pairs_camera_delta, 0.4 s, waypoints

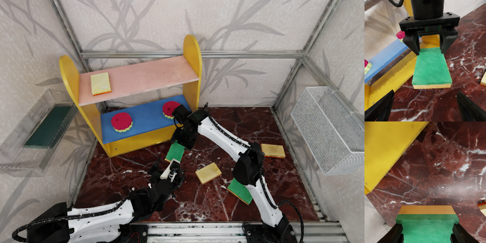R -17 117 875, -34 55 76, 89 45 6, 57. L -62 195 784, 17 -55 82, 86 49 15, 93. Camera 879, 0 -64 -77

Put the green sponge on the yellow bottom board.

R: position x=-5 y=-13 z=-8 rotation rx=+1.9 ry=-2.7 rz=+1.3 grip=-12 | L: position x=+3 y=-2 z=+1 rotation rx=-0.2 ry=+0.3 rz=+0.1 grip=+1
